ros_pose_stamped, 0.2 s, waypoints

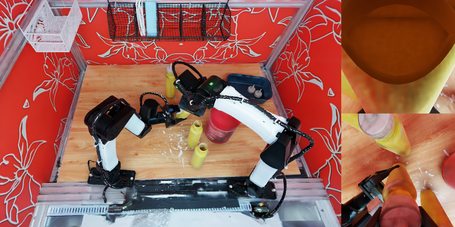R 268 -8 211, 38 14 -91, -25 -93 -25, 42. L 304 11 93, 37 -90 -22, -91 -31 -27, 49. Camera -165 44 871, 51 3 -86, 8 -100 1
right_pose: {position: {x: 0.2678, y: -0.0081, z: 0.2112}, orientation: {x: -0.967, y: 0.151, z: -0.180, w: 0.103}}
right_gripper: {position: 0.0423}
left_pose: {position: {x: 0.3038, y: 0.0110, z: 0.0935}, orientation: {x: 0.581, y: -0.523, z: 0.561, w: 0.270}}
left_gripper: {position: 0.0492}

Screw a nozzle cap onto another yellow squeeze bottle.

right_pose: {position: {x: 0.2707, y: -0.0096, z: 0.2186}, orientation: {x: -0.934, y: 0.297, z: -0.166, w: 0.109}}
right_gripper: {position: 0.0404}
left_pose: {position: {x: 0.3030, y: 0.0103, z: 0.0923}, orientation: {x: 0.582, y: -0.524, z: 0.560, w: 0.270}}
left_gripper: {position: 0.0458}
